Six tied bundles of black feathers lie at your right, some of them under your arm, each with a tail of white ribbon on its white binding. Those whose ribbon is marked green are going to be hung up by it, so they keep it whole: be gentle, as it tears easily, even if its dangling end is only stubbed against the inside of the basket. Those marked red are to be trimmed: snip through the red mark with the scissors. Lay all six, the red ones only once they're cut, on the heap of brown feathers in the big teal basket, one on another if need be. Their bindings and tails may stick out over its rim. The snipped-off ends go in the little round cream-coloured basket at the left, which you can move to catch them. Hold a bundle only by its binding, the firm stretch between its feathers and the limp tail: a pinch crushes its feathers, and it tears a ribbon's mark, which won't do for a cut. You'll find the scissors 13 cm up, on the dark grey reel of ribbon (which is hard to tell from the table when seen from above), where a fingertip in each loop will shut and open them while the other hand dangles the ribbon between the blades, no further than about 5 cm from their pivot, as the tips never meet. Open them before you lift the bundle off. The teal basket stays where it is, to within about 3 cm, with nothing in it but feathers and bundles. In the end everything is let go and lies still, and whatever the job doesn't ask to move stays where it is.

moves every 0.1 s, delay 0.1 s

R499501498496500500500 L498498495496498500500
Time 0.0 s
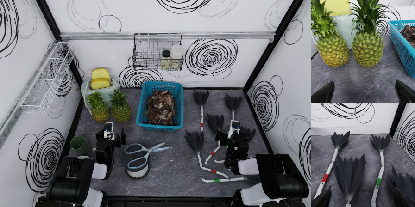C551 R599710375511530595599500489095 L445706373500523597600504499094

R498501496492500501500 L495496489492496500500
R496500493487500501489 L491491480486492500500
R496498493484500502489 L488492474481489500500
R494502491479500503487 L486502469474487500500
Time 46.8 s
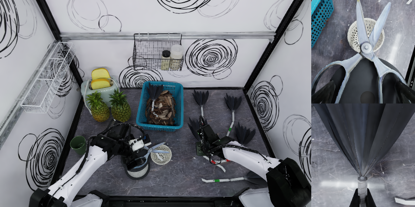C551 R561719350492591541600507503010 L482700335550585518533500406093

R487432500518505519491
R484445500517506519491
R482455500516506519491
R480463501518507520491
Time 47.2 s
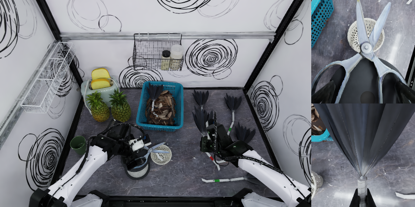C551 R558699350478577559597526503010 L482700335550585518533500406093

R480468504519508521491
R480470505520510522491
R479466508522511523491
R477463510524511524491
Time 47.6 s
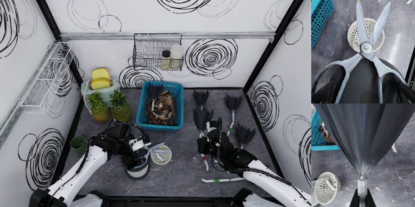C551 R551694349469563571591540504010 L482700335550585518533500406093

R477461511524511526491
R477459511525512527491
R477456510525512527491
R477455510525512528491
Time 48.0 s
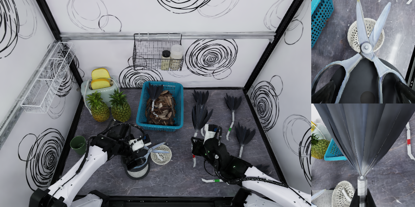C551 R544690350464545582585553508010 L482700335550585518534500406093

R478456510525513528491
R479459508525513529491
R480459505525512530491
R476460502520510527491
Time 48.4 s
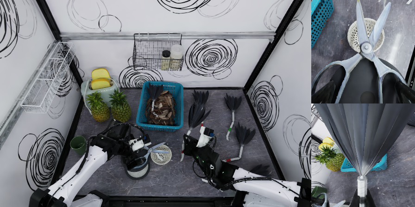C551 R534686352464522591576564514010 L482700335550585518534500406093

R472459499516508522491
R468464496512506517491
R468467497509505514491
R476474497506505511491
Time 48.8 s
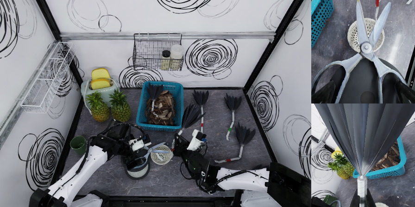C551 R523682351466507594568571520010 L482700335550585518534500406093

R482480497505505509491
R484484497504504507491
R484488497503503506491
R486488497502502505491
